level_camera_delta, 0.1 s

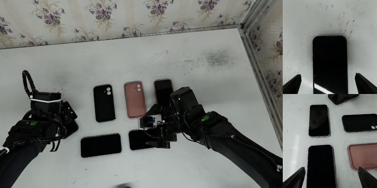R 22 683 146, -74 67 1, -4 -7 100, 92. L -312 711 192, -27 88 39, 81 -2 58, 92. Camera 761, 0 93 37, 100 0 0

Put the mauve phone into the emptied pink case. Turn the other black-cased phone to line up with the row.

R512522477496490502501 L500500500500500500501
